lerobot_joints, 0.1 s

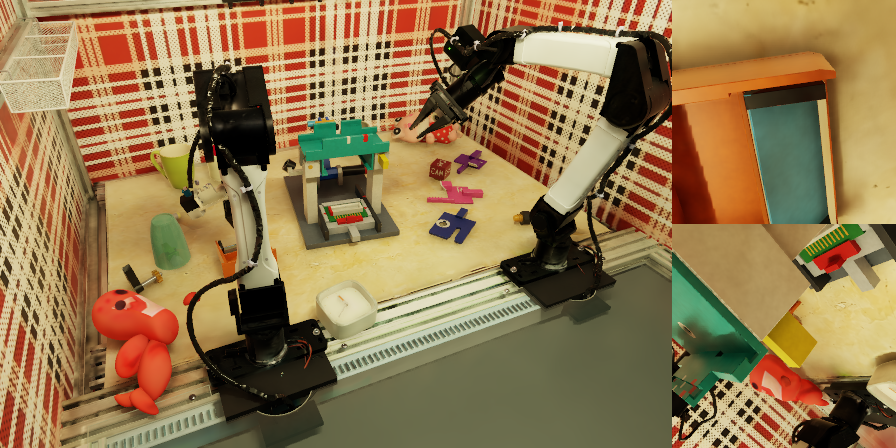R joints 16 73 69 -57 -42 76, 250 -115 246, 16 74 -65, -70 -38 -60, 17. L joints -9 96 65 -56 -5 -93, 296 272 72, 5 7 -100, 99 -11 4, 42. Camera -517 394 640, 75 -32 -58, -39 -92 0
{"right_j1.pos": 15.9, "right_j2.pos": 73.2, "right_j3.pos": 69.2, "right_j4.pos": -57.4, "right_j5.pos": -42.1, "right_j6.pos": 75.9, "right_grip.pos": 18, "left_j1.pos": -9.4, "left_j2.pos": 96.0, "left_j3.pos": 64.9, "left_j4.pos": -56.3, "left_j5.pos": -4.9, "left_j6.pos": -93.3, "left_grip.pos": 46}

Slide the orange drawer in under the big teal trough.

{"right_j1.pos": 15.9, "right_j2.pos": 73.2, "right_j3.pos": 69.2, "right_j4.pos": -57.4, "right_j5.pos": -42.1, "right_j6.pos": 75.9, "right_grip.pos": 17, "left_j1.pos": -11.5, "left_j2.pos": 88.3, "left_j3.pos": 59.5, "left_j4.pos": -55.4, "left_j5.pos": -8.5, "left_j6.pos": -82.2, "left_grip.pos": 46}
